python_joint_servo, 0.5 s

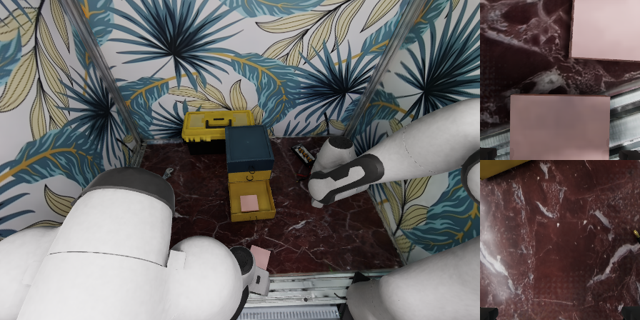R joints -45 3 8 -156 -2 159 -9, 380 -252 121, 0 -1 -100, 96 -29 0, 78. L joints -37 18 4 -161 -59 178 29, 69 59 36, -1 0 -100, -29 -96 0, 78. Camera -67 64 872, 63 -2 -78, -1 -100 1
right.servo_j([-0.783, 0.048, 0.134, -2.731, -0.031, 2.777, -0.165])
right.gripper.move(0.078)
left.servo_j([-0.642, 0.316, 0.071, -2.810, -1.026, 3.106, 0.514])
left.gripper.move(0.078)

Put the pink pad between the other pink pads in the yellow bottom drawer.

left.servo_j([-0.617, 0.331, 0.045, -2.802, -1.028, 3.122, 0.521])
